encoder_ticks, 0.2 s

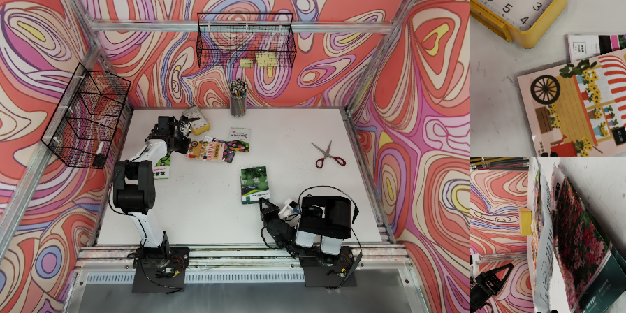R joints 75 103 6 74 52 106, 201 -76 54, 92 33 -23, -20 -11 -97, 6. L joints -3 104 70 -21 13 16, 457 246 89, 56 -25 -79, -38 -92 3, 0. Camera -192 39 985, 54 -1 -84, -1 -100 0
2900,3223,2120,2895,2642,3257,6,2015,3230,2848,1811,2196,2231,0

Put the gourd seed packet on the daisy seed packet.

2835,3026,2167,2552,2515,3306,20,2015,3230,2848,1811,2196,2231,0
